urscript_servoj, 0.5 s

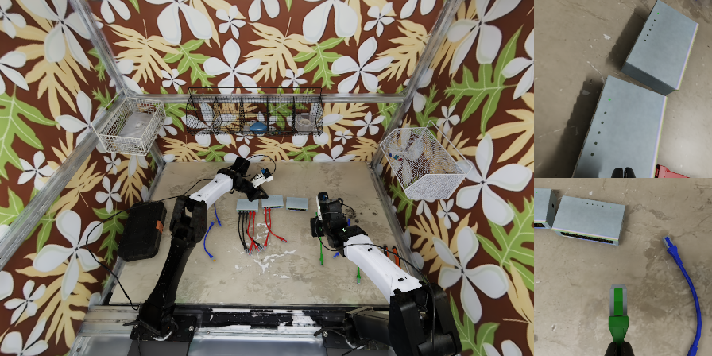R joints 17 75 45 -20 7 7, 338 -217 130, 64 8 -76, 13 -99 0, 6. L joints -21 149 129 -42 41 31, 505 -6 57, 6 -73 -69, -90 -33 27, 0. Camera -97 -48 886, 65 4 -76, 4 -100 -2
servoj([0.2910, 1.3016, 0.7833, -0.3416, 0.1252, 0.1258]) # right
rq_move(240) # right
servoj([-0.3656, 2.5930, 2.2466, -0.7408, 0.7110, 0.5486]) # left
rq_move(255) # left

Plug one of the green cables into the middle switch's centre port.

servoj([0.5298, 1.4169, 1.0025, -0.4790, 0.3069, 0.3470]) # right
rq_move(255) # right
servoj([-0.3666, 2.6035, 2.2307, -0.7079, 0.7072, 0.5472]) # left
